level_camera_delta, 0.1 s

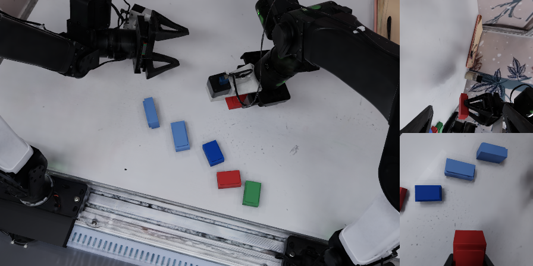R 83 613 357, -37 93 7, -31 -19 93, 31. L -54 594 464, 94 30 15, 27 -94 18, 82. Camera 720, -1 91 41, 100 1 0

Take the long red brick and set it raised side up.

R519525492493494469485 L500499501501500500501
